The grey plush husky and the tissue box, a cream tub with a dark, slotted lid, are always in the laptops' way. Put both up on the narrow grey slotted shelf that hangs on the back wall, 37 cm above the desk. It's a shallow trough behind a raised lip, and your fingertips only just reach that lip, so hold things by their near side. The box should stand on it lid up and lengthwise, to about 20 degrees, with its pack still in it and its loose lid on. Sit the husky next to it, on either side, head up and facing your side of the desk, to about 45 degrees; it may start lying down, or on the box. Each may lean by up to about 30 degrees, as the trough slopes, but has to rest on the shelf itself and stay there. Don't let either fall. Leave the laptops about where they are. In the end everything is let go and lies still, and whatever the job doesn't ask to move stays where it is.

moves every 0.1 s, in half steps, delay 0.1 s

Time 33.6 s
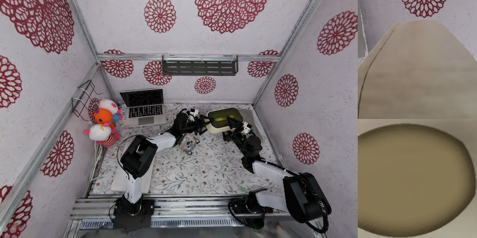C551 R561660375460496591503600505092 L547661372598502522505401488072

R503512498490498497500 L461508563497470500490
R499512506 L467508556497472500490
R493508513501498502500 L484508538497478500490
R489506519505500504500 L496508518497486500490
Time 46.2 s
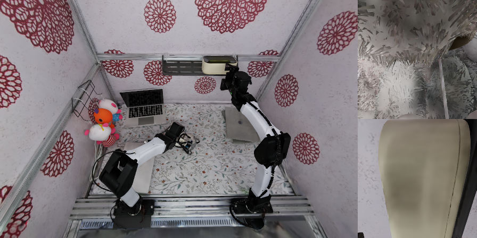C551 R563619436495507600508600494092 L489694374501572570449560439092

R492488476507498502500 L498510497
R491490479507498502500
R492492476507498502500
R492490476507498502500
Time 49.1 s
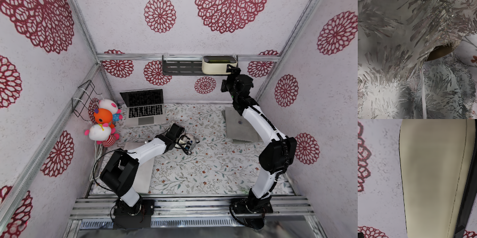C551 R562616429494502600507600498092 L489696373501573568447558438070

L500502497498500501460
L500502497498500501460
L500502497498500501460
L500500497498500501460
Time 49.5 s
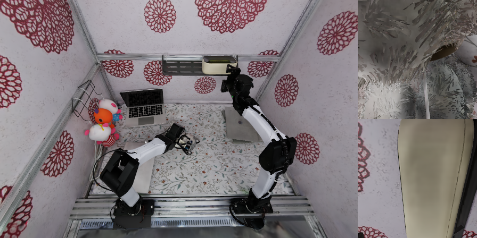C551 R562617429494503600507600498092 L489696373501573569447558438065

hold
hold
hold
hold
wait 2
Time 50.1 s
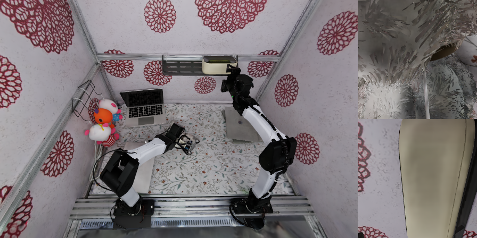C551 R562616429494502600507600498092 L489696373500573568447558438065

hold
hold
L500488500
L500474500
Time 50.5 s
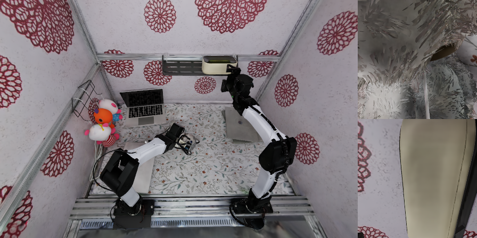C551 R562616429494502600507600498092 L489696373500573568447558438065

L501442502501498494490
L504410505504498489490
L515380513511496469490
L527356522520492444490
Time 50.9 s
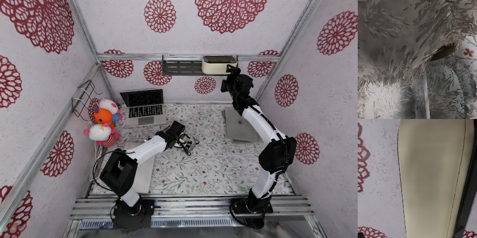C551 R562617429494503600507600498092 L488693371499577563446553435065

L533332533528488422490
L538318539533486409490
L537304545536486399490
L536290550538488395490
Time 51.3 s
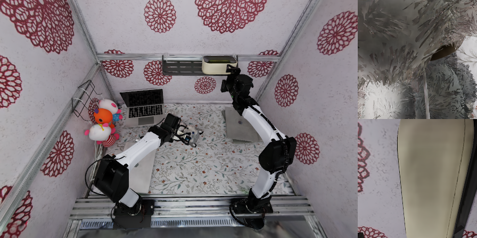C551 R562617429494503600507600498092 L490679373514574566467566433065

L531274557541488393490
L528256559544488390490
L522246561547490390490
L515240559548490389490
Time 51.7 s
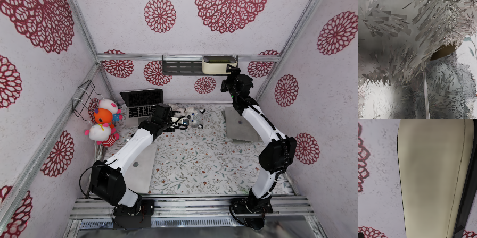C551 R562617429494503600507600498092 L491660381534559573506576435065

L510242565551490390490
L507248568551492390490
L507268581550492391490
L503282586548492392490
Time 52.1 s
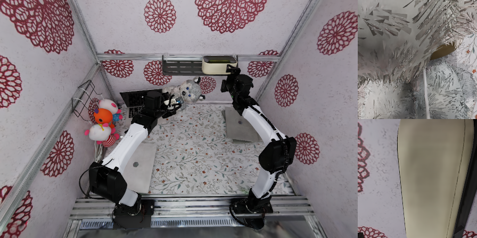C551 R562617429494503600507600498092 L492636392546532583547570447065

R489494493500494500500 L504302593548490395490
R479488486500488500500 L502308594550490395490
R448472469499468498500 L498322592552490404490
R420454453499450498500 L491334590553488411490
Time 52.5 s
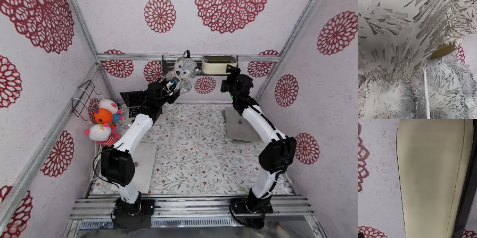C551 R561617429492503600507600497092 L495625411547507588576546455064

R397438436502436499500 L481352580550488431490
R386430424502430499500 L476378577544490449490
R394440425499434498500 L472394565539492465490
R407446428499440498500 L471400558539494475490
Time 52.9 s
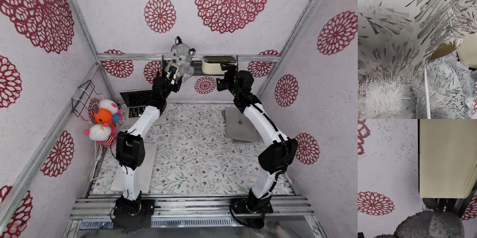C551 R548610423467503594507600499092 L497619429543489590588526461064

R432468444499454498500 L468422553532492483490
R448492459496466498500 L461436561532484486490
R464510477493478498500 L452456560529478488490
R475508484493486498500 L444472558525472490490
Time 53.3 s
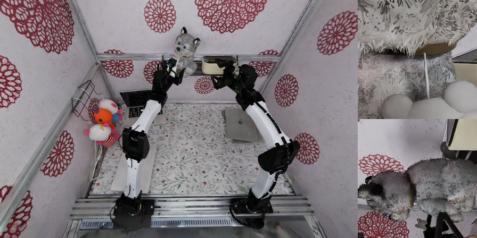C551 R539603416449502586507600502092 L501611435550481584586523454065

R484502489497490500500 L439484552519468493490
R488504491499492498500 L434492549518468494490
R489506493499494498500 L433498544515466496490
R491506495 L432500543515466496490
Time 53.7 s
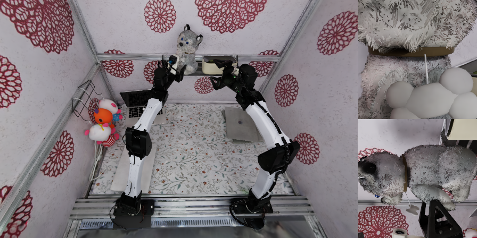C551 R538603415446503584507600501092 L503608437552477583585522453065

R492506496 L432502543515466496490
R495504496 L432502543515466496490
R496504498 L432502543515466496490
R497504500 L432502543515466496490
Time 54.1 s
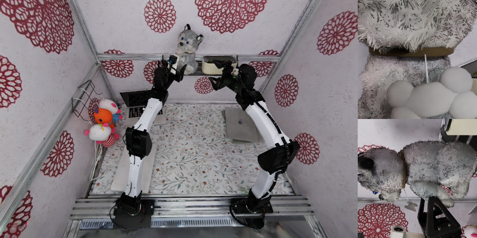C551 R537603414444504583507600501092 L503608437552477582585522453065

L432504543515466496490
L432504543515466496490
L432504543514466495490
L432504543512466496490
L430504544512464496490
L432504543512464496490
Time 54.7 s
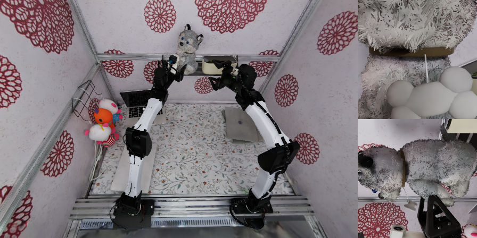C551 R537603414444504583508600501092 L503608437552477582585522453065

L432504543512466496490
L431504541515466496490
L431504541515464496490
L432504543514464495490
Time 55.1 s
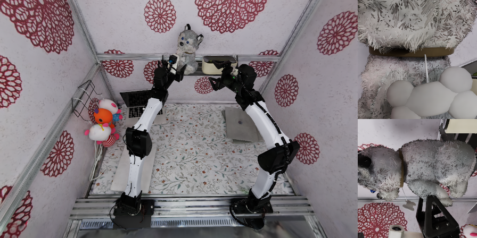C551 R537603414444504583508600501092 L503608437552477582585522453065

L432504543512466496490
L442504530512472496490
L453502518510478497490
L465500507509484495490
L476498496505490496490
L482492486506492495490
L490488477506496495490
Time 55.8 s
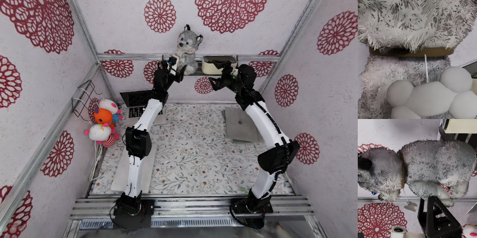C551 R537603414444504583508600501092 L503609437552475582585522453065

L486476473514494492490
L481462469523490487490
L476454468528488484490
L473444468534486481490
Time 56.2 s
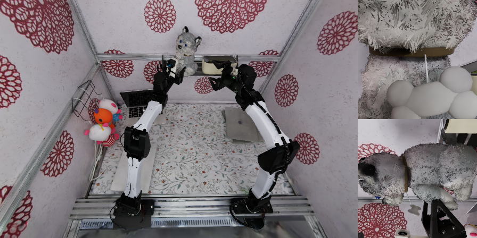C551 R537603414444504583508600501092 L502611435550472582586519454065

L470438470538484478490
L465432471543482477490
L461428472546482475490
L458426475551482471490
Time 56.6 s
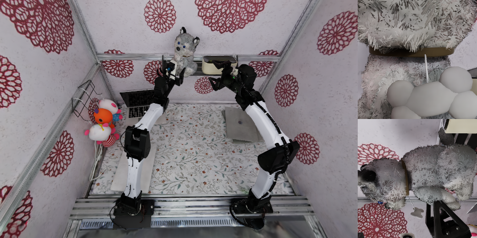C551 R537603414444504583508600501092 L501612434547466581588517457065

L453424475556480467490
L447422478559476465490
L452424474554480468490
L452420474552482470490
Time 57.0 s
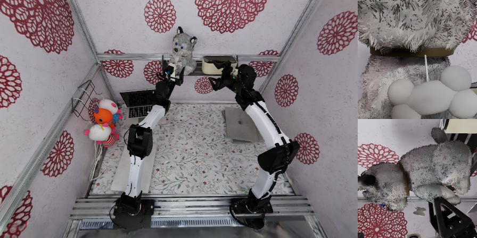C551 R537603414444504583508600501092 L500612436540451578592515463065

L453426475546484475490
L459430476541488478490
L462434474537490482490
L465436471533494484490
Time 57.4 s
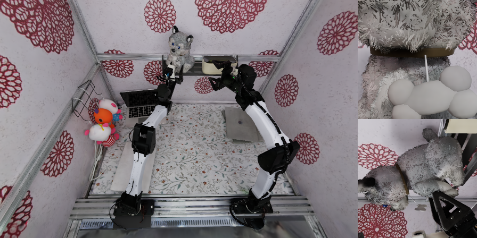C551 R537603414444504583508600501092 L498612440532442575594512469065

L467436470532494486490
L468436472530496487490
L471438472530496487490
L472442471527496489490
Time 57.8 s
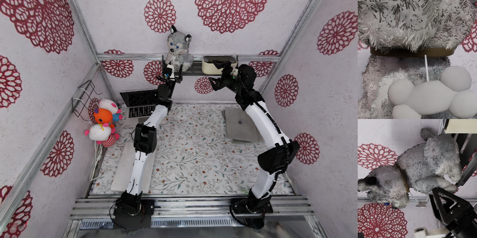C551 R537603414444504583508600501092 L497612442530439574595511470065

L474446470524496489490
L476448466523496490490
L476446466523496490490
L477446464523496490490
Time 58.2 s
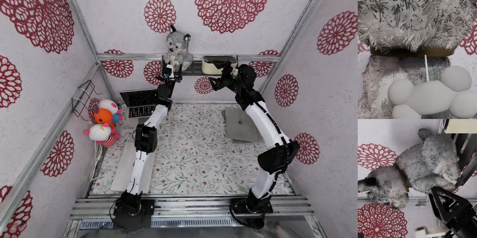C551 R537603414444504583508600501092 L496611443529437572595510471065

L477446464524498492490
L480448465522498493490
L483454468519498493490
L488468474514498495490
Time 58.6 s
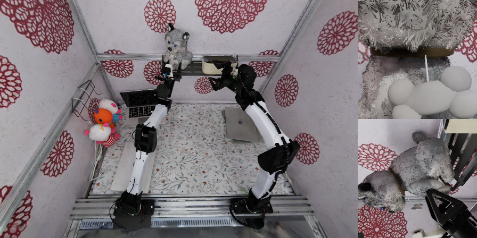C551 R537603414444504583508600501092 L494608441527434570596509473065

L495478481510500497490
L499484488506500498490
L499490493
L502494496
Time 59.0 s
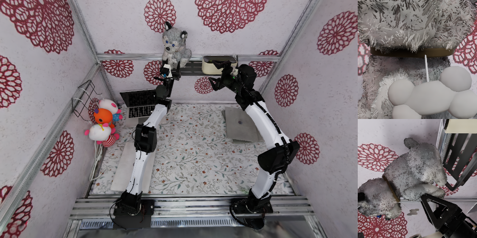C551 R537603414444504583508600501092 L493605439525429566596509474065

L502496499
L502496499
L502496499
L502496499
L502496499
L502496499
L502496499
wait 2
L499496498
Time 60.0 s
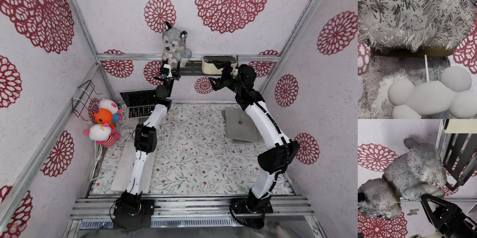C551 R537603414444504583508600501092 L493605439524429567596509474065

L500494497
L500494497
L499494496
L499494496
L499494496
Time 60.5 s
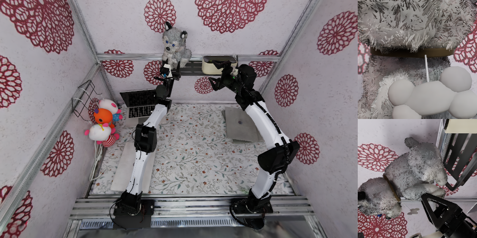C551 R537603414444504583508600501092 L493605439525430567596509474065

hold
hold
L500504503
L500504503
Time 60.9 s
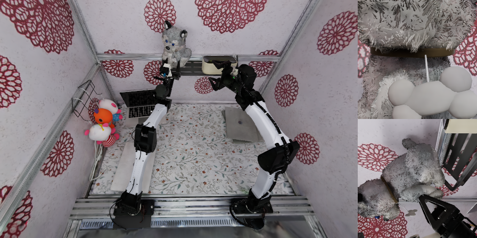C551 R537603414444504583508600501092 L493604438524429566596509474065

L501516507501502504490
L501526512503502508490
L504538515505504509490
L503548520509504511490
L502558526507504512490
L506568531504504512490
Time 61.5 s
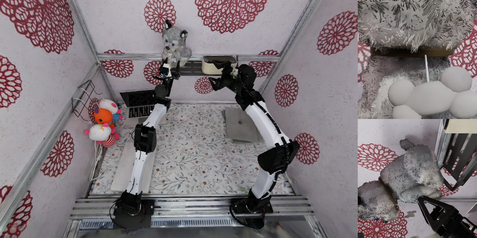C551 R537603414444504583508600501092 L492603438526427563596511473065

L509576534500504513490
L510572530499502511490
L510566525499502508490
L506556521499500506490
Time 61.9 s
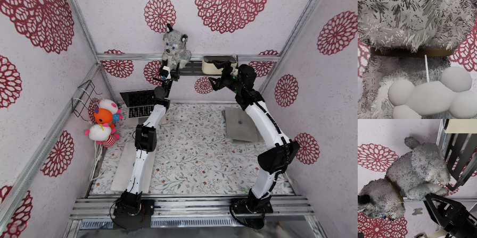C551 R537603414444504583508600501092 L492607440530427562595515471065

L506558521
L506566524
L505568526496500505490
L506570531495500506490
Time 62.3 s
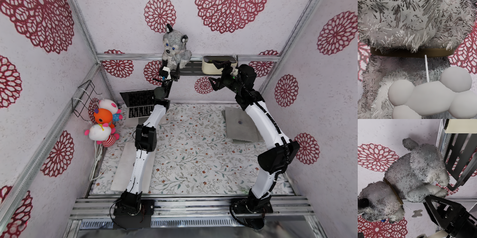C551 R537603414444504583508600501092 L492607438530425559595515472065

L509574534492500506490
L507572535491498507490
L504564532492498506490
L505560529492498506490
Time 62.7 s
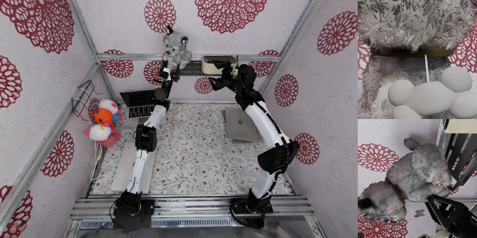C551 R537603414444504583508600501092 L493608439530425559595516471065

L504556528492498506490
L503542520494500505490
L502518509
hold
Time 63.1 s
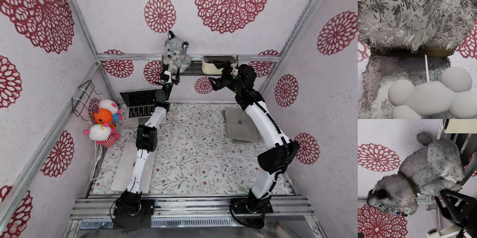C551 R537603414444504583508600501092 L493616442532428561594517471065

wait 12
L500502503496500498490
L499502506494500499490
L501502507492500499490
L503502508490500500490
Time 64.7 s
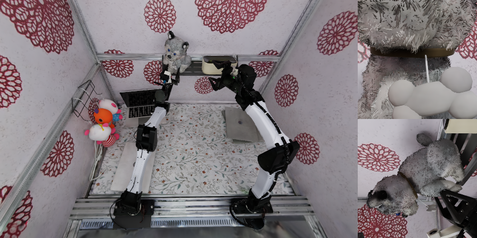C551 R537603414444504583508600501092 L493616442532428561594518471065

L502502509490500500490
L502500506492500499490
L502500506493500501490
L502500506493500501490
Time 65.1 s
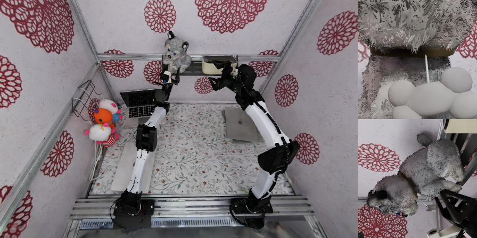C551 R537603414444504583508600501092 L493616442532428562594517471065

L502500506
L501500504
L502500503
hold
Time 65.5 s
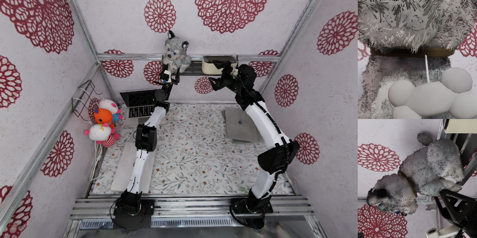C551 R537603414444504583508600501092 L493615442532429563594517471065

hold
hold
L500502503499500498529
L500502503497500500529
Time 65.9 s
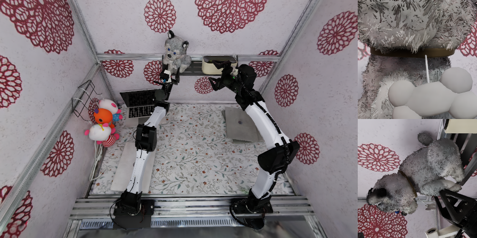C551 R537603414444504583508600501092 L493615442532430563594517471066

L500502503497500500524
L498494494
L498478484510500497500
L497476482510500497500
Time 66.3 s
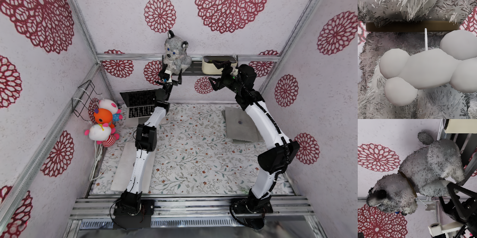C551 R537603414444504583508600501092 L493619445533434568594516470092

L497476482510500497500
L495478484510500497500
L496480485509500498500
L497484490507500499500
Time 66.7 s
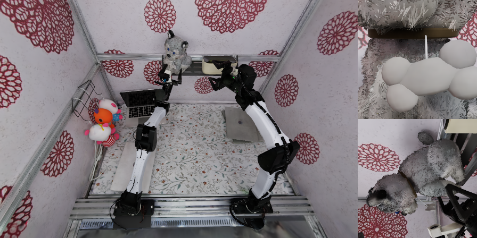C551 R537603414444504583508600501092 L493618444532432566594516471092

L498488494
L499490496
L502496499
L503502500
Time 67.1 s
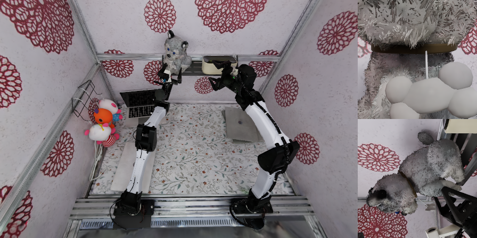C551 R537603414444504583508600501092 L493616443532430564594516471092

L502504503
L502504503
L502504503
L502506503
L502506503
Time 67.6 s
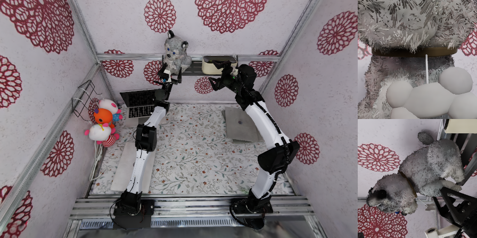C551 R537603414444504583508600501092 L493615442532430564594516471092

L501508504
L501506504
L501506504
L501506504
L501506504
L501504502
L501504502
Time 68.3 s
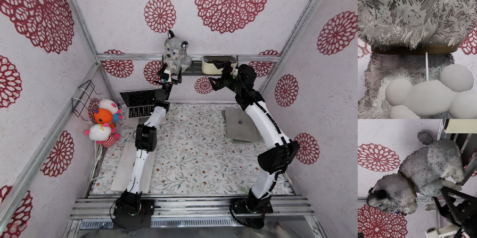C551 R537603414444504583508600501092 L493616443532430564594516471092

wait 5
L500500500
L499498498
L498496497
L498494494
L497492490
L495488484
L492474473
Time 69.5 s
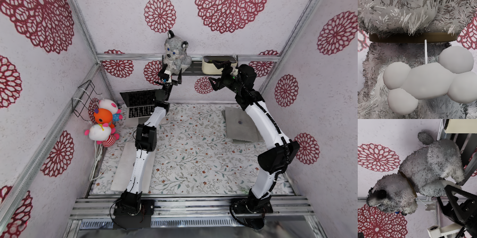C551 R537603414444504583508600501092 L493618444532432566594516471092

L491462466508500497500
L488458459510500497500
L486458453510500497500
L484460449510500497500
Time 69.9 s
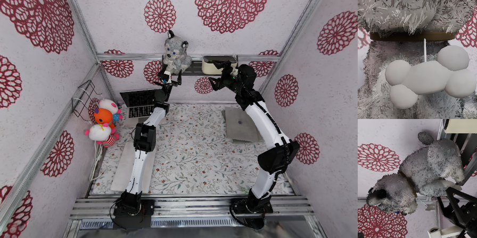C551 R537603414444504583508600501092 L492618442533434568594516470092

L482462448510500497500
L479462440510500497500
L477466434509500498500
L470466419510500497500
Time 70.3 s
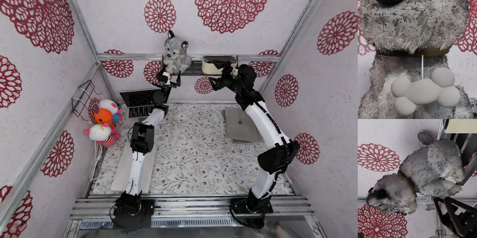C551 R537603414444504583508600501092 L491617436533434568594516470092

L466464407510500497500
L462462398512500496500
L460460397512500496500
L471464424514502495500
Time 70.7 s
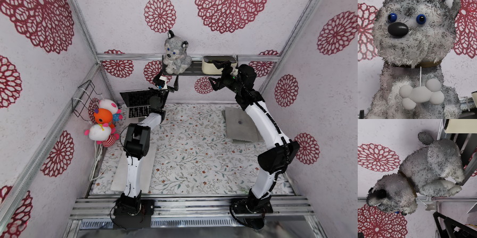C551 R537603414444504583508600501092 L487616425533435569594516471092

L480470452512502496500
L490484477508502497500
L493498491
L494500492
